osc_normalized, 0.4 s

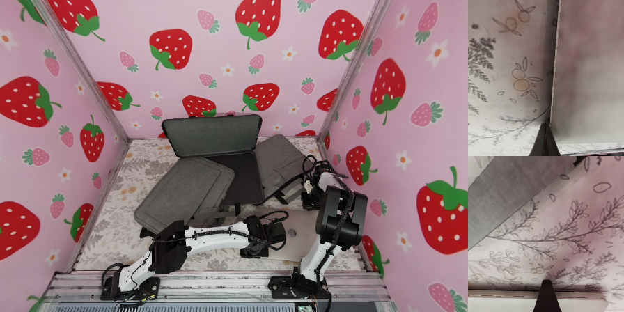R 298 -410 15, -2 0 -100, -6 -100 0, 0. L 115 -149 18, 1 -4 -100, -7 -100 4, 0. Camera -92 -88 879, 63 1 -78, 0 -100 -2

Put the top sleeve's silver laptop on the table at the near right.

[-0.006, -0.018, 0.004, 0.003, -0.004, 0.039, 1.00, -0.048, -0.042, -0.004, 0.008, -0.006, 0.042, 1.00]
